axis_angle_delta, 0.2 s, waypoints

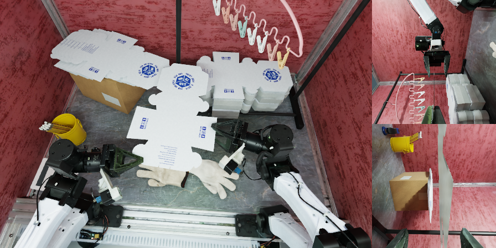R 236 -99 263, 28 96 -1, 1 1 100, 53. L 122 117 274, 11 -99 0, 1 0 -100, 2. Camera -88 -23 853, 50 2 -86, 6 -100 1

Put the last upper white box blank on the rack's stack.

right position: 0.4 0.0 0.8; rotation: 0.35 -0.61 -0.71 1.2; gripper: 5.4
left rotation: 0.00 0.05 1.00 0.1; gripper: 0.0
